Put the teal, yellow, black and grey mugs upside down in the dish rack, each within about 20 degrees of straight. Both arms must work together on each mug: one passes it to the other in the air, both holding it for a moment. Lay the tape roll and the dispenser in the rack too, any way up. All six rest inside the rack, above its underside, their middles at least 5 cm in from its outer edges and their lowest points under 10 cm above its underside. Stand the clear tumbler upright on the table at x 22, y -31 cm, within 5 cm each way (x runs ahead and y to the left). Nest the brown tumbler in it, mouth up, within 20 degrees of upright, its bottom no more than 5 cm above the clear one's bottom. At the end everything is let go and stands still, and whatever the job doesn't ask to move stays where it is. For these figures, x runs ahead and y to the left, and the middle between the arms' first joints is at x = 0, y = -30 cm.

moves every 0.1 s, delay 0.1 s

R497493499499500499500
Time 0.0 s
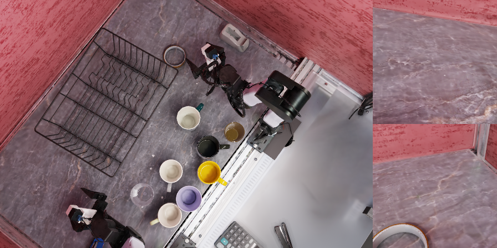C582 R512810363438520576578503563094 L407812230418529549549492587095

R494486498498499498500
R489475494496498497500
R485466490495498496500
R484472481491496493500
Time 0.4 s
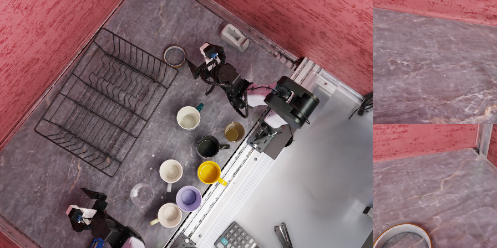C582 R511805361437522574576502564094 L407812230418529549549492587095

R487484473486496489500
R490499466483496484500
R491506461483496482500
R495509467485497484500
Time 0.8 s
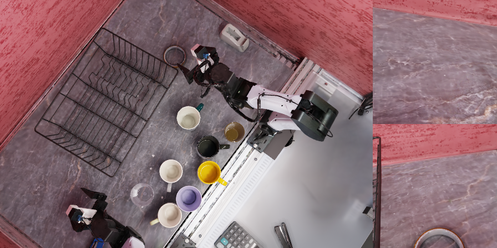C582 R504796352432532566570504571094 L407812230418529549549492587095

R498509467487497484460
R498506466488497484460
R496500464489496486464
R496497463490496487484
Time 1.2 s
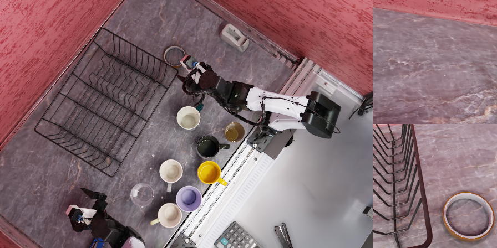C582 R500799339434552554564502577052 L407812230418529549549492587095

R498500462491497486491
R498503462492497485500
R499504462492497484500
R500503463493497483500
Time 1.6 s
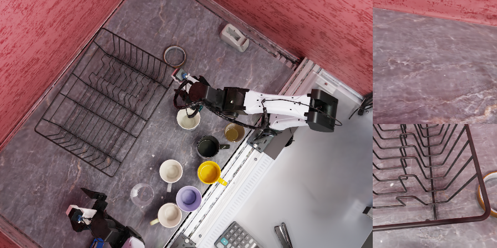C582 R496798325436564542557502582040 L407812230418529549549492587095

R501501462494497484500
R502501460495496484500
R504501460496496483500
R504501460496496483500
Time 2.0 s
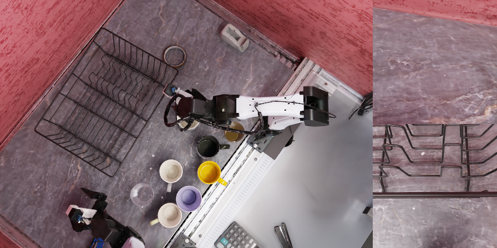C582 R494798311443576532549500587040 L407812230418529549549492587095

R506500474498499487500
R508500474498499487500
R508500470498498486500
R504498460498496485500
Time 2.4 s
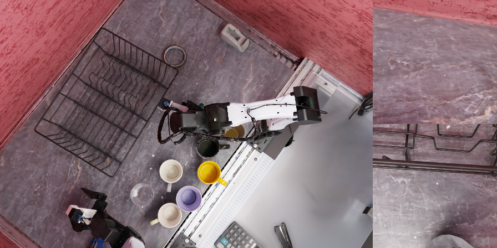C582 R493799300452584526543497590040 L407812230418529549549492587095

R505499468498497487500
R509500469498498487500
R511500467498498485500
R510499459498497484500
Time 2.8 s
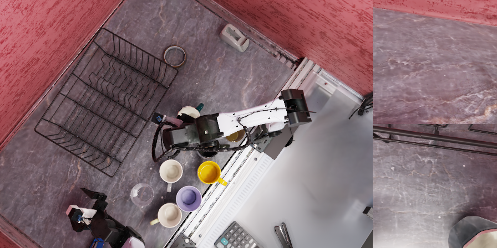C582 R492798288460589521537495593040 L407812230418529549549492587095

R510500467498498487500
R513502470498499486500
R515501471498499485500
R512500467498499486500
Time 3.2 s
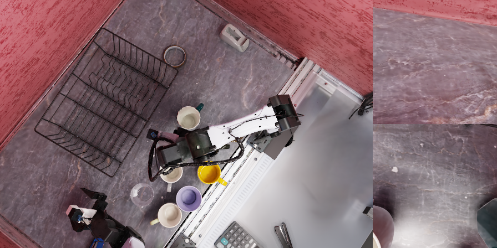C582 R492798276469594517532494595040 L407812230418529549549492587095

R513501470499499486500
R514502481500500488500
R512506489500501490500
R511509494500501492500
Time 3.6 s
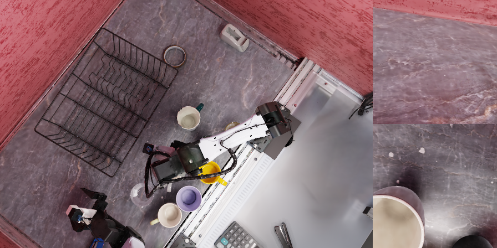C582 R492798266477596513528494596040 L407812230418529549549492587095

R509510495500501493500
R507510494501500494500
R506510495501500494500
R506510495501500495500
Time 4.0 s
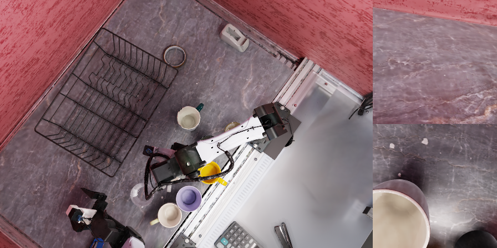C582 R493801264481597512528494596040 L407812230418529549549492587095

R505509495500500495500
R504509494500500496500
R505508496501501496500
R505507497501501496500
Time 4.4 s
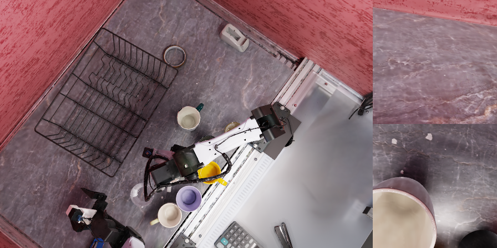C582 R493803263483598511528494596040 L407812230418529549549492587095

R505504499501501497500
R505503500501501497500
R505503500502501497500
R506503500502500497500
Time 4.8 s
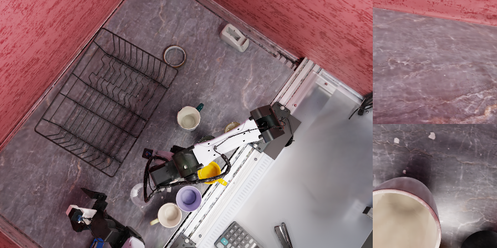C582 R493804262483598511528495596040 L407812230418529549549492587095

R506503501502500497500
R505501501502500497500
R503500502
R502500502
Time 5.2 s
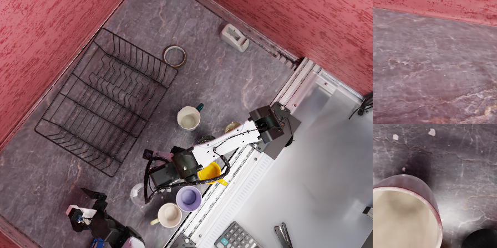C582 R494805262485598511528493596039 L407812230418529549549492587095

R500498501
R499497500
R499497500
R499498500
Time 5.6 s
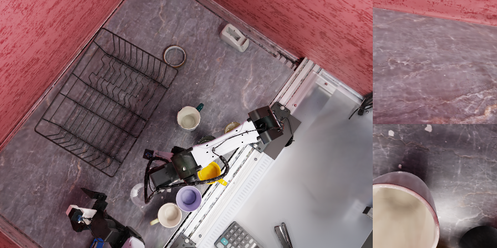C582 R494805262486598512528492596039 L407812230418529549549492587095

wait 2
R498510501 L502499502502502498500
R497521501 L505497505504503497500
R497532503 L509495508508505494500
R496539504 L512491511511507493500
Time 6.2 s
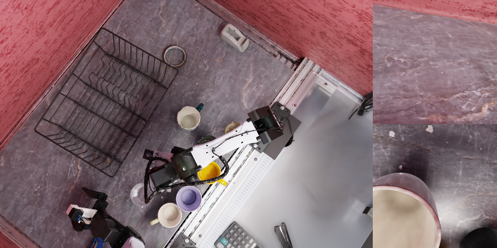C582 R494807262486598512528492596039 L408812231419531551550490586095

R493534503 L514488512513508492500
R491529503 L516488513513510490500
R492522503 L517490513513510489500
R494518504 L518490512513510488500
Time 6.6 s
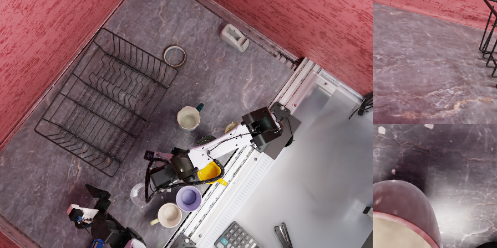C582 R494815262487598512528492596039 L411810234426530560555476580095

R496514504 L517490512513510488500
R497511505 L517488511513510488500
R499510505500500500460 L517487511513510488500
R500509506500500499460 L518485512512510487500
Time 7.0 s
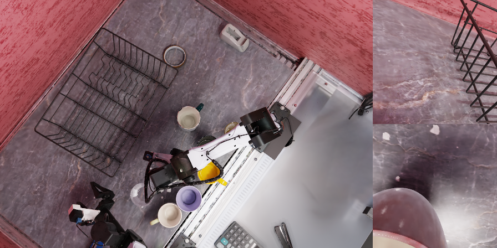C582 R492817261485598512528493596028 L417808237436531570558460571095

R501509506500500499483 L518484512512510487500
R501508505501500499493 L517482512512510487500
R501494505501500499493 L516479512513510488500
R501479505501500500493 L515477513513510488500
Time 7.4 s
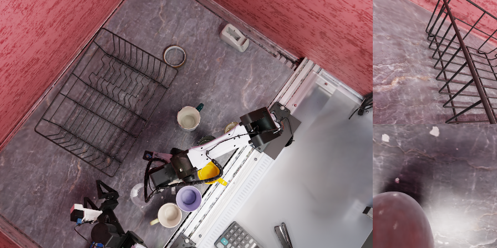C582 R492817261485598511528493596007 L423806240447532579557445561095

R496469511498498507493 L515474513513510489500
R489461514495496516493 L515472513512511489500
R484456516492494524493 L515471512512511489500
R482452515490492529493 L516471511512511488500
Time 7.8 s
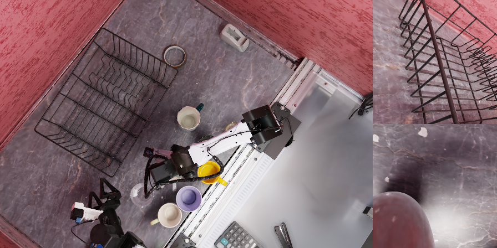C582 R493815265484598511527494596007 L428802244458529586554431549095

R478453511490491531493 L517472510512511488500
R475457508489491532493 L518472510512511488500
R474459505489490533493 L518470510511511488500
R473457503489489534493 L518468510511511488500
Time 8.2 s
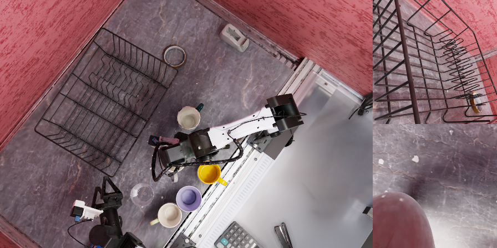C582 R492808273463593504522505597007 L433797246470525592548420537095

R471453501489489536493 L519467510511512488500
R468449499488489538493 L521468509511512488500
R467446498488489540493 L523469509510512487500
R467443498489489541493 L524468508510512488500
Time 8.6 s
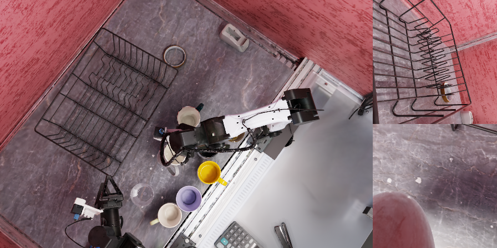C582 R491805278445584495513515598007 L438791248482519596538411525095

R467439498490489542493 L526467509510513488500
R466435498491489543493 L526467508510513488500
R467430499491489545493 L528467508510513489500
R468427500492489546493 L528466508510513489500
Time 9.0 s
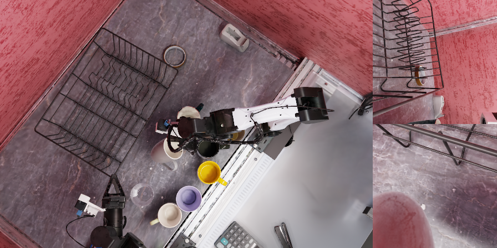C582 R487802282429569487504522597007 L445787250494514599525405516095

R473430496494490539493 L521471506508510494500
R475426496495490541493 L521473505507510493500
R479430493496491535493 L515477503506507497500
R482429498495491538493 L520475504506509495500
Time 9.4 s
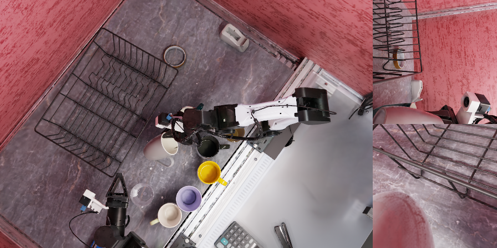C582 R483798284418554481495526596007 L451782252504509599515402509095

R483426503496491541493 L524474505507510493500
R484422507496491545493 L530473506507512491500
R486426502497492539493 L523478505506509494500
R489426499499491539493 L522480507505508494500
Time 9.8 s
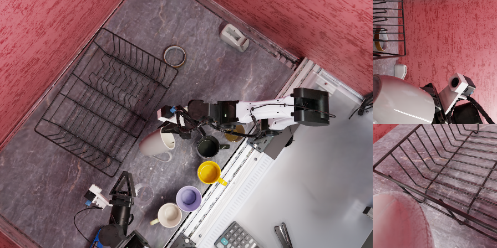C582 R480794288410537478488528595007 L458778254514505599506400504095

R492430498500491538493 L521483509504507494500
R496436500500491536493 L522484511504506494500
R497440501501493531493 L514486508503504496500
R499439498501493530493 L507488510503501498500
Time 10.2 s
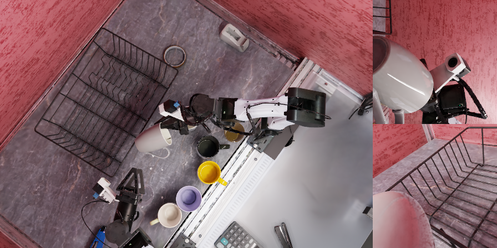C582 R478788291406521474480527594007 L466775257524501597499400502095

R501440496502493529493 L501489511503499499500
R503445497502494527493 L501489513503498501500
R504450499502495525493 L499487513504498502500
R504451499501495524493 L498485512504497503500
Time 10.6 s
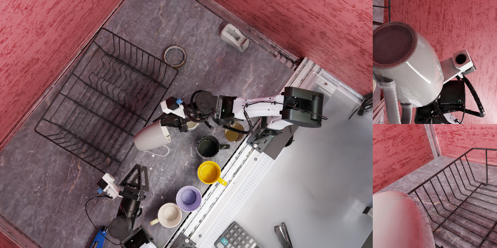C582 R477784292405511472475524594007 L468776259526501596495400503095

R504452499501495524493 L497485512504497503500
R505452498501495523493 L498485512504497502500
R506453497501496522493 L497486510504498502500
R506455496501496520493 L496487507504498502500
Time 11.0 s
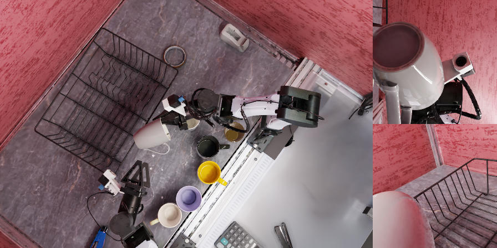C582 R477783293405505470472522593007 L469775262526501597495400503095

R505457496501497519493 L496486505504498503500
R505460497501497517493 L497485504504498503500
R504461497501497516493 L497485504504498503500
R505462497501497516493 L497486503504498503500
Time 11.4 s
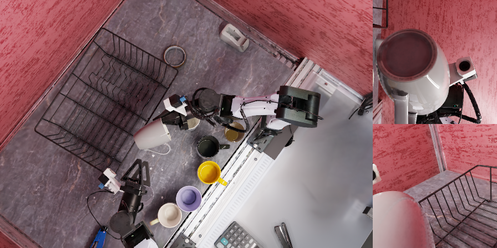C582 R477781292405502469470521593007 L469775263526501597494400503095

R504464497501498515493 L497489502504498503500
R504467497502499514493 L499493501503499502500
R503472498502499512493 L500495501
R503476499502500509493 L500497500
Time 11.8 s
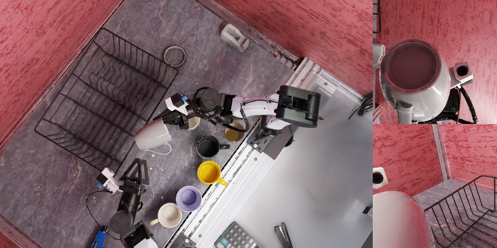C582 R478777292406496467467519592007 L468773263524499597496400500095

R502481499501500507493
R501486500501500505493
R499492500
R498497501
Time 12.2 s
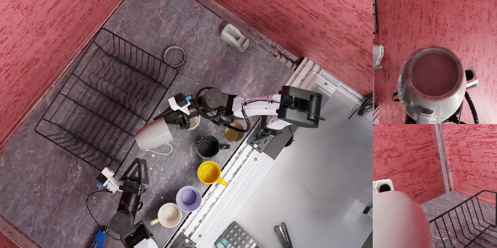C582 R479772292406489466465516592007 L468772264524498597497400499095

R498499501
R498499501
hold
R499502501
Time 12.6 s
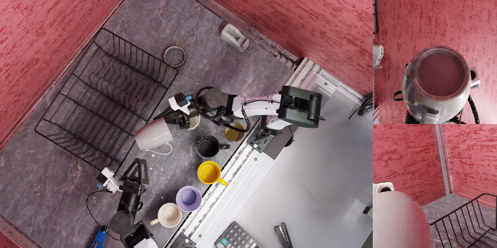C582 R478771291407488466465515592007 L468772264524498597497400499095

R499503501
R499504501
R499504501
R499504501
R499503500
R499503500
R499503500
R499503500
R499503500
R500502500
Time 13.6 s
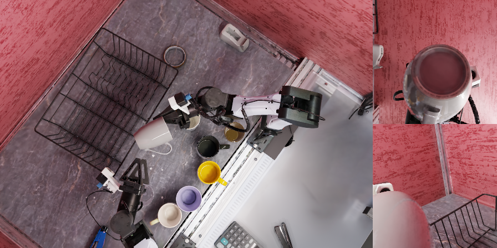C582 R478771292407489466465515592007 L468772264524498597497400499095

hold
hold
hold
hold
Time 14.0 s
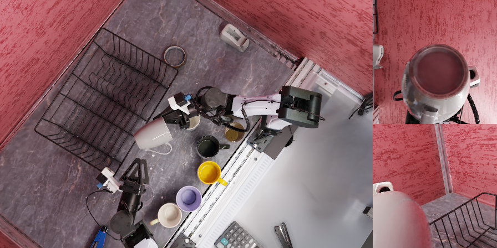C582 R478771292406489466465516592007 L468772264524498597497400499095

hold
L504498513499500501500
L507494525500500502500
L508494534
L504497533499497502500
L499500528499495502500
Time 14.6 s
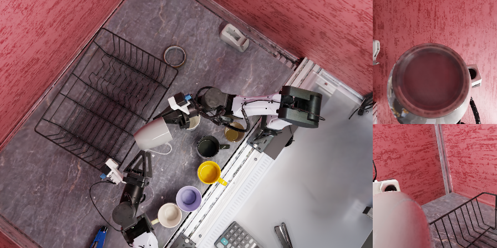C582 R478771292406489466465516592007 L472770270528498596497400498095

L498500523500495502500
L496501516500495502500
L496501514500496501500
L497498513501496502500
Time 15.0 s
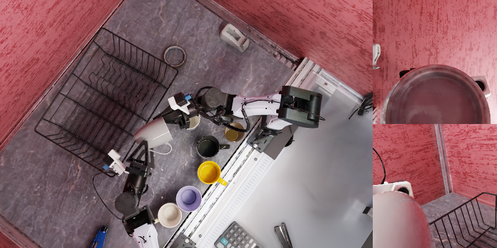C582 R478771292406489466465516592007 L473771277527499596497400500095

L498496513501497502500
L499495512501497502500
L498496510501497502500
L498497511501498502500
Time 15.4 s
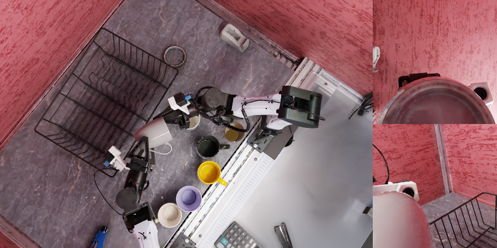C582 R478771292406489466465516592007 L474771280526499597497400500095

L498499511500498502500
L499499510501498502500
L499498507501498502500
L498498505501498502500
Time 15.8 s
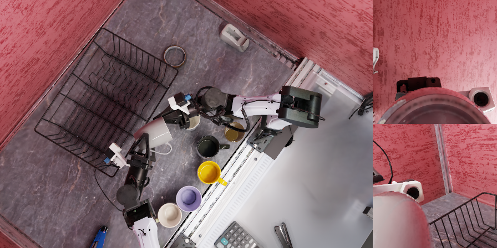C582 R478771292406489466465516592007 L474771282526499597497400500095

L497497504501498503500
L497497503501498503500
L498497503501498503500
L498499503
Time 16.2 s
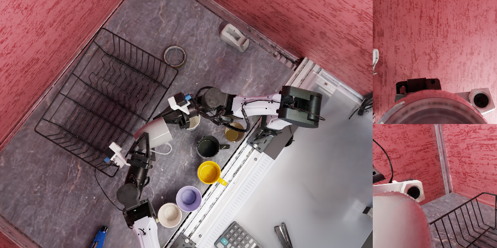C582 R478771292406489466465516592007 L474770282525499597498400499095

L499500502500499501460
L499501501500499500460
R500502500 L500500500500499500460
R500503499 L500499500501499500460
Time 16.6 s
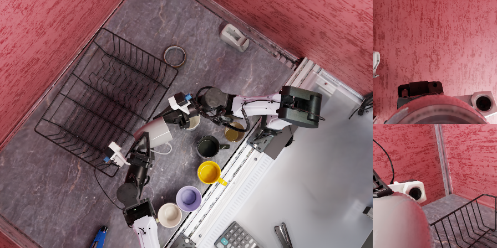C582 R478771292407488466465515592007 L473770283525499597499400500075

R500503499 L500499500501499500460
R500503499 L500499500501500500460
R500503500
R500503500
R500503500
R500503500
R500503500
R500503500
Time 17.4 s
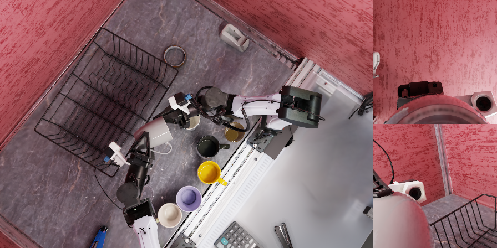C582 R478771292407488466465515592007 L473770283524499597499400500075

R500503500
R500502500
R500502500
R500502500
R500502501
R500503501
R500502500
R500502500
R500502500
R500502501
R500502500
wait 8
R500502500499501499531 L488501496499499502490
R500503500499500499531 L476502493499499503490
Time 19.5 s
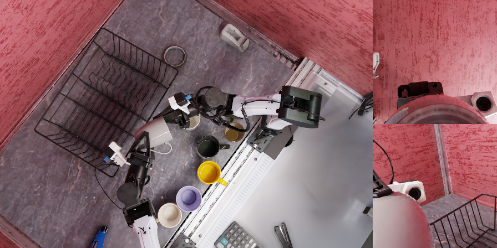C582 R478771292406489467465515592011 L473771283524499597499400499075

R513502507500500499522 L470507503496499511490
R527501512 L470511515493498518490
R532504515503500495500 L476513526491500523490
R529505512505499492500 L477512529490500526490
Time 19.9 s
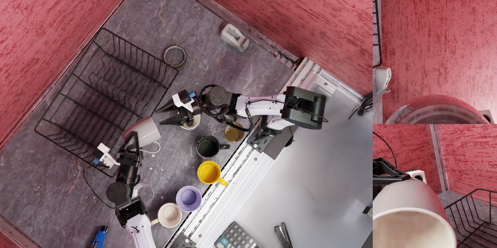C582 R483772295405490469468517593037 L463773285519504598507400503075

R515515505507498484500 L476514527489500527490
R504529501509498477500 L474517526488500527490
R498535500510498472500 L472518523487499527490
R498530502512499472500 L470518522487499527490
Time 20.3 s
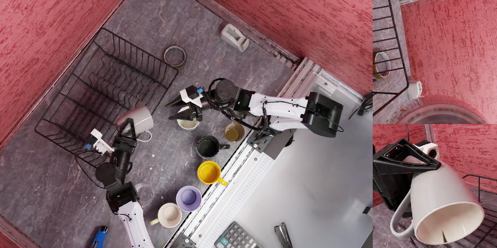C582 R488774299404503471472516595037 L457776294517516597532406510075

R503525502513499473500 L469518520486500527490
R506524503513499473500 L468516520486500527490
R510524504513499473500 L468516518486501527490
R512524503513498473500 L469516517486502527490
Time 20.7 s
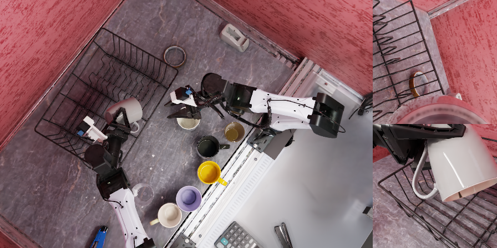C582 R488780301408530474477513596037 L447781303508530595554418521075

R514524503513498472500 L469515515485502526490
R515525503513497471500 L469515515485503526490
R517524503512496471500 L469514514485503526490
R519522504512496471500 L470514513485504526490
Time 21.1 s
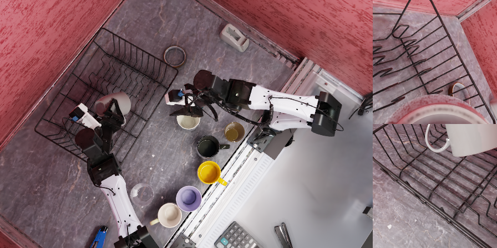C582 R490785304418554481481506598037 L438786310500542591572437529075

R521520504511495471500 L470514512484504525490
R522518504511495471500 L471514511484504525490
R524517504510494471500 L472514510483504525490
R525517504510494471500 L474515509483504525490
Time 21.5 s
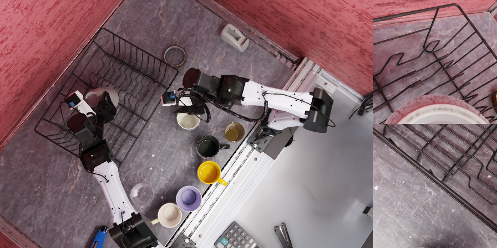C582 R494789306435575487481501598037 L428790317490551585586461534075

R527515504510493471500 L476516510483505525490
R527514504510493471500 L477517510483505525490
R527512504509493472500 L484525507485505520490
R526511504507493474500 L491530504487505516490
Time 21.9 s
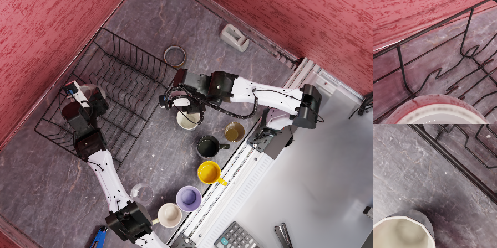C582 R498793309457590494478496598037 L418795322478558579593487535075

R524510502505494477500 L498530501489505511490
R519511500503494482500 L500524501493504507490
R514512497502495487500 L502519501496503505490
R510513496501495491500 L502515501498503503490
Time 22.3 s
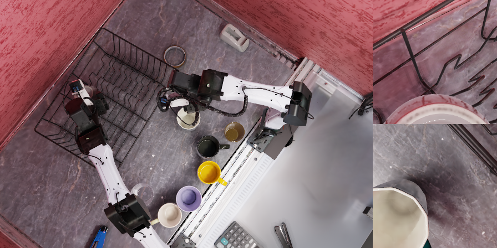C582 R503796311474597499475494597037 L417805323474562574594499533075

R508512495500495493500 L503514501499503502490
R507513495499496493500 L503511502500503501490
R507514495498496493500 L503510502
R505514495498496493500 L503509502
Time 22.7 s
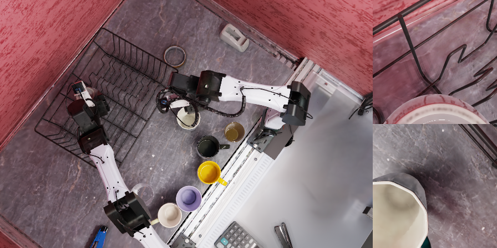C582 R504797312477597501474493596037 L416810322474563573594501533075

R505514494498496494500 L503509502
R505514495498496494500 L503511501
R505512494498496494500 L503510501
R504510494498496495500 L504507501
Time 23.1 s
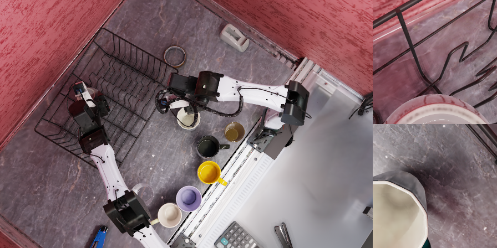C582 R504799312479598501474493596037 L416812323473562574594501533075

R504508494498496495500 L503504501
R505508494498496496500 L503502500
R505507494498496495500 L504503500
R505507493498496495500 L504503500
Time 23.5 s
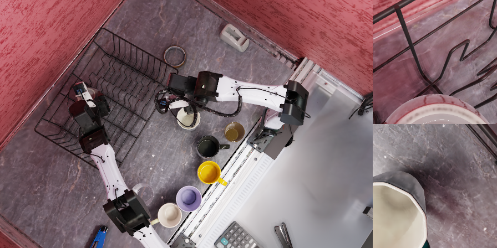C582 R504800312479598501474493596037 L416813323473562574594501533075

R505506494498496496500 L503503500
R505503496498498497500 L503502500
R505501497 L503502500
R504501498 L503502500
